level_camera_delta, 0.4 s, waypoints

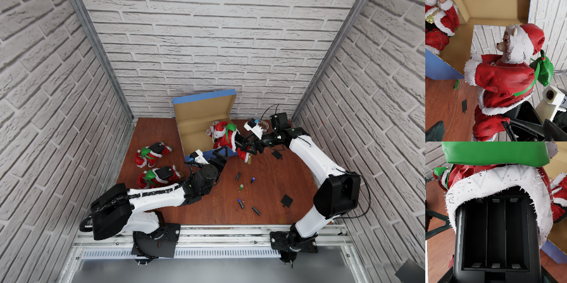R 176 645 481, -81 56 18, 38 27 89, 67. L 66 643 417, 41 14 90, 18 -98 7, 93. Camera 886, 3 79 61, 100 -4 0

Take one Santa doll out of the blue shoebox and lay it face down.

R500500500500500500460 L462533476451508500501
